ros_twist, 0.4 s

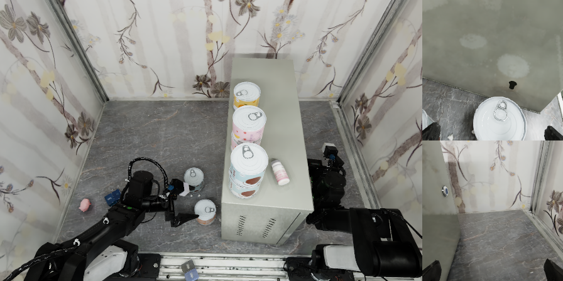R 355 -327 163, 99 -12 -8, -12 -99 -3, 94. L 181 103 117, 17 -91 -37, -98 -19 4, 93. Camera -118 14 926, 56 3 -83, 3 -100 -2

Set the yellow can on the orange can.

right_twist: {linear: {x: 0.000, y: 0.000, z: 0.000}, angular: {x: 0.00, y: 0.00, z: 0.00}}
right_gripper: {position: 0.094}
left_twist: {linear: {x: -0.009, y: 0.020, z: -0.069}, angular: {x: 0.03, y: 0.14, z: 0.02}}
left_gripper: {position: 0.094}
